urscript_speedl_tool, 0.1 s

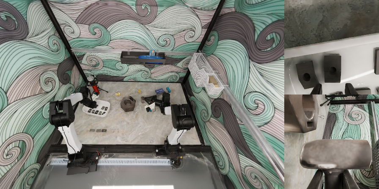R 57 727 540, -87 19 45, -14 -98 14, 20. L -429 847 535, 10 97 22, 93 -1 -37, 31. Camera 882, 2 77 63, 100 -3 0

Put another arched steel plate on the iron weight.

speedl(in_tool([0.000, 0.000, 0.000, 0.00, 0.00, 0.00]), a=5) # right
rq_move(255) # right
speedl(in_tool([0.012, 0.000, 0.026, 0.00, 0.00, 0.00]), a=5) # left
rq_move(174) # left
